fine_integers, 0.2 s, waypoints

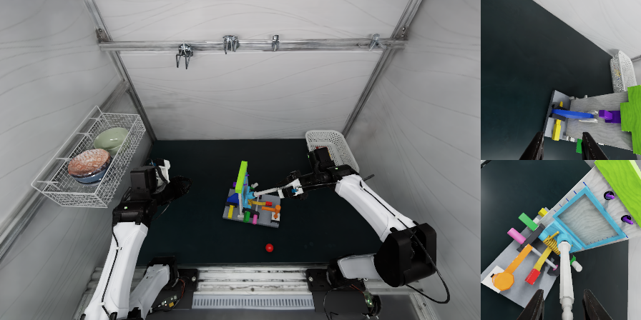R 266 -107 211, 12 78 -61, 78 31 55, 33. L 264 242 256, 72 -40 -57, 4 -79 61, 36. Camera -134 37 862, 65 1 -76, 0 -100 -1
26593,-10750,21132,-11953,-23061,-12030,3311,26394,24237,25621,23322,3851,9668,3616

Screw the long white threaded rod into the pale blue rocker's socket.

27596,-10261,20070,-12486,-23159,-11893,3370,26403,24240,25600,23326,3852,9662,3648
